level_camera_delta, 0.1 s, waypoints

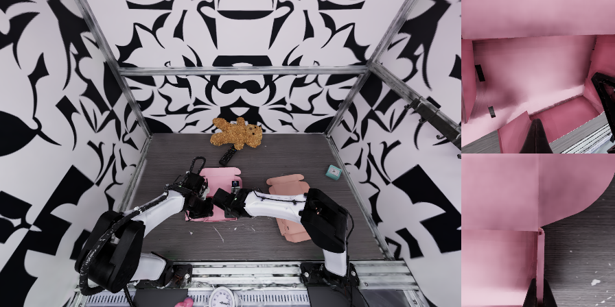R 29 774 295, 1 93 36, 100 -3 4, 6. L -81 759 269, 44 90 4, 90 -44 1, 0. Camera 802, 0 78 62, 100 0 0

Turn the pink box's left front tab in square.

R500500500500500500499 L500501504499500502500
